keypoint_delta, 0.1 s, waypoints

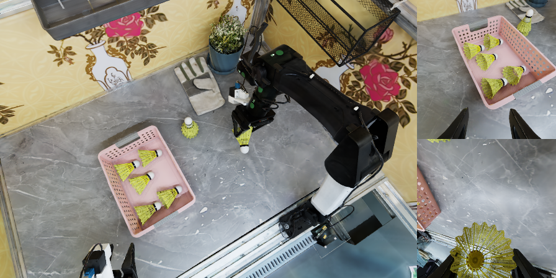R 118 610 248, -21 92 -32, 85 34 41, 60. L -208 580 -77, -4 58 82, 100 -2 6, 49. Camera 754, 1 94 34, 100 -1 0

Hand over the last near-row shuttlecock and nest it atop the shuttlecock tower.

R524520483440436489431464421 L533507543566461495561465537
